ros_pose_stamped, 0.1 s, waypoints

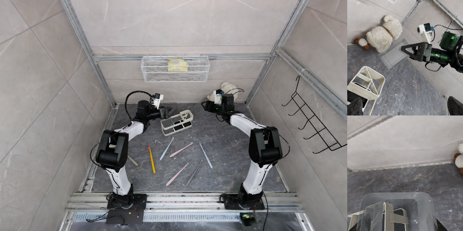R 539 -159 199, 76 49 -43, 26 -83 -49, 65. L 450 71 247, 40 -91 -10, -68 -37 63, 94. Camera -135 56 877, 65 1 -76, 0 -100 -1
right_pose: {position: {x: 0.5393, y: -0.1592, z: 0.1987}, orientation: {x: -0.845, y: 0.003, z: -0.448, w: 0.291}}
right_gripper: {position: 0.0650}
left_pose: {position: {x: 0.4497, y: 0.0714, z: 0.2469}, orientation: {x: 0.721, y: -0.171, z: 0.405, w: 0.535}}
left_gripper: {position: 0.0939}

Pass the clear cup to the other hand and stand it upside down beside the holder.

right_pose: {position: {x: 0.5543, y: -0.1642, z: 0.1487}, orientation: {x: -0.905, y: -0.078, z: -0.401, w: 0.118}}
right_gripper: {position: 0.0243}
left_pose: {position: {x: 0.4547, y: 0.0814, z: 0.2069}, orientation: {x: 0.751, y: -0.322, z: 0.401, w: 0.413}}
left_gripper: {position: 0.0949}
